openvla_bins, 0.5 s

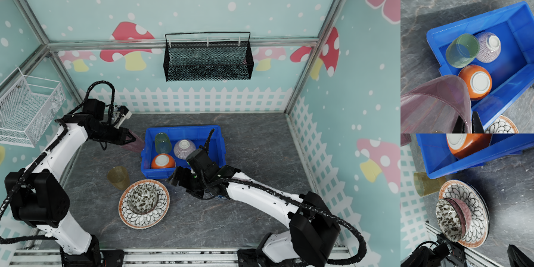R -78 192 785, -65 29 70, 72 52 46, 87. L -278 23 860, 53 21 82, 82 11 -56, 4. Camera 884, 0 -64 -77

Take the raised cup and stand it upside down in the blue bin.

147 117 123 138 110 161 241 166 130 102 141 166 101 0
